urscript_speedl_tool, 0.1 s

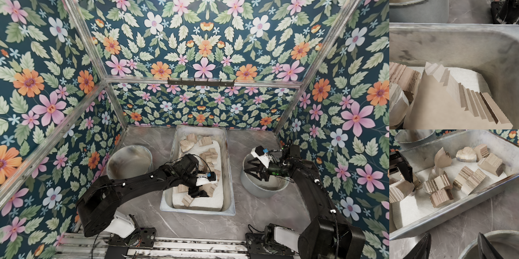R 267 646 375, -76 53 38, 50 10 86, 53. L 70 724 302, 74 67 -5, -6 -1 -100, 63. Camera 865, 1 72 69, 100 -1 0

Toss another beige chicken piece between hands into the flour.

speedl(in_tool([-0.002, 0.002, -0.005, 0.02, 0.03, -0.02]), a=5) # right
rq_move(107) # right
speedl(in_tool([-0.018, 0.030, 0.031, -0.15, -0.06, -0.06]), a=5) # left
rq_move(83) # left
